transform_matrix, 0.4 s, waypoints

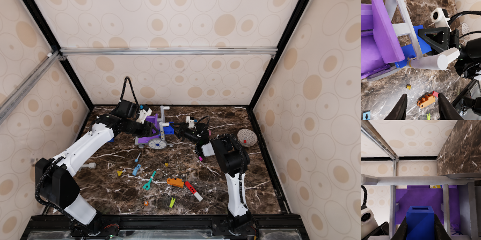R 457 -21 144, 49 87 -1, -2 0 -100, 30. L 360 63 221, 28 -63 -73, -31 -78 55, 41. Camera -109 -58 888, 64 -1 -77, 0 -100 1
right matrix: 0.870 -0.016 0.493 0.457 -0.493 -0.001 0.870 -0.021 -0.014 -1.000 -0.008 0.144; gripper: 0.030
left matrix: 0.907 -0.313 0.283 0.360 -0.072 -0.776 -0.627 0.063 0.416 0.548 -0.726 0.221; gripper: 0.041

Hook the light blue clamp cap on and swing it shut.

right matrix: 0.869 0.000 0.495 0.452 -0.495 -0.004 0.869 -0.020 0.002 -1.000 -0.003 0.148; gripper: 0.024
left matrix: 0.907 -0.312 0.283 0.360 -0.071 -0.776 -0.627 0.063 0.415 0.549 -0.726 0.221; gripper: 0.042
